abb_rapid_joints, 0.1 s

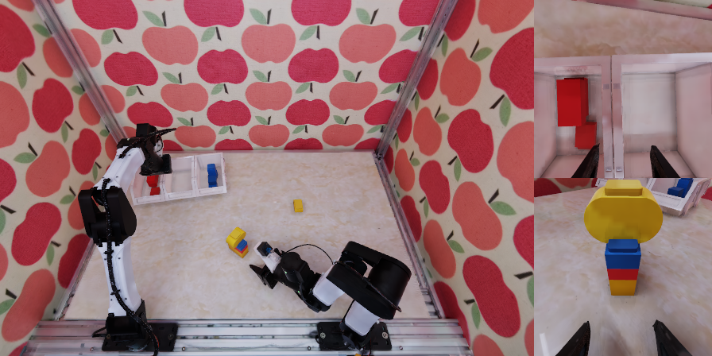R joints 52 93 10 59 -1 0, 211 -30 42, 55 72 -41, 80 -61 0, 56. L joints 4 130 121 -56 -1 -4, 544 342 112, 42 4 -91, 12 -99 1, 47. Camera -132 -66 873, 64 1 -77, 0 -100 -1
T_ROB_R: MoveAbsJ [52.1,92.7,10.0,59.1,-0.6,-0.3], vmax, fine, tool0;
T_ROB_R: g_MoveTo 55.7;
T_ROB_L: MoveAbsJ [3.8,129.7,120.6,-55.7,-0.9,-4.0], vmax, fine, tool0;
T_ROB_L: g_MoveTo 47.1;

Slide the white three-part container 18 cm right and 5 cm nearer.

T_ROB_R: g_MoveTo 55.4;
T_ROB_L: MoveAbsJ [4.5,130.2,120.8,-53.4,-1.4,-4.3], vmax, fine, tool0;
T_ROB_L: g_MoveTo 45.8;
